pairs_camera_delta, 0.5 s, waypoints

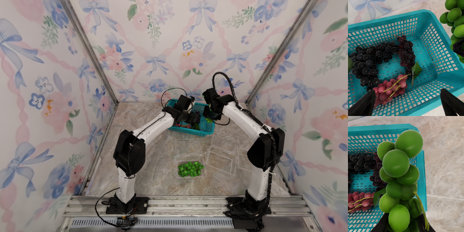R 230 0 802, 11 23 97, 95 25 -17, 29. L 96 2 792, 43 3 90, 83 37 -41, 88. Camera 797, 0 -63 -78

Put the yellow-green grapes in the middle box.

R: position x=+33 y=+45 z=-52 rotation rx=-3.4 ry=-15.3 rz=-22.0 grip=-4 | L: position x=+38 y=-10 z=+43 rotation rx=-6.6 ry=-12.2 rz=-10.7
